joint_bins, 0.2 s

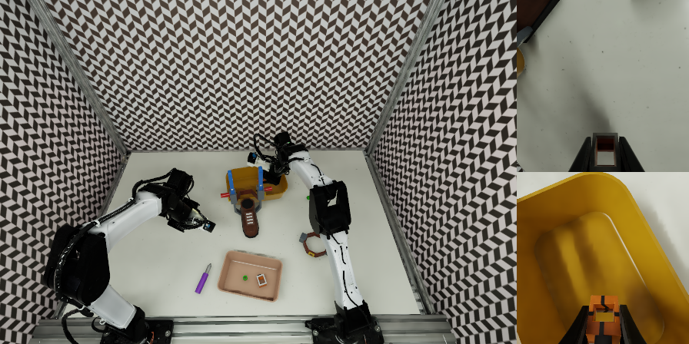R joints 15 141 126 -51 -28 -52, 522 -70 73, 19 54 -82, 96 -28 4, 24. L joints -19 95 67 -47 6 98, 322 171 91, 19 -20 -96, -86 44 -26, 24. Camera -114 -56 892, 63 0 -77, -1 -100 -1

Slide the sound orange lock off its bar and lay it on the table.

128 129 131 125 128 127 1 118 137 130 123 109 140 0
